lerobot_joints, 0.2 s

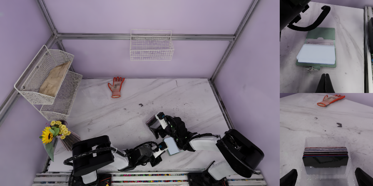R joints 38 88 26 32 -4 -3, 297 -53 71, 64 59 -50, 68 -73 0, 95. L joints -71 99 26 44 -3 -1, 134 -76 50, 33 -82 -47, -93 -37 0, 0. Camera -114 67 889, 63 -2 -78, -1 -100 1
{"right_j1.pos": 37.8, "right_j2.pos": 87.5, "right_j3.pos": 26.0, "right_j4.pos": 32.4, "right_j5.pos": -3.8, "right_j6.pos": -2.6, "right_grip.pos": 99, "left_j1.pos": -71.0, "left_j2.pos": 99.2, "left_j3.pos": 26.1, "left_j4.pos": 44.4, "left_j5.pos": -3.0, "left_j6.pos": -0.7, "left_grip.pos": 0}

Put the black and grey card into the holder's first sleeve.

{"right_j1.pos": 38.3, "right_j2.pos": 89.4, "right_j3.pos": 27.9, "right_j4.pos": 33.8, "right_j5.pos": -3.5, "right_j6.pos": -2.6, "right_grip.pos": 100, "left_j1.pos": -71.0, "left_j2.pos": 99.2, "left_j3.pos": 26.1, "left_j4.pos": 44.3, "left_j5.pos": -3.0, "left_j6.pos": -0.8, "left_grip.pos": 0}
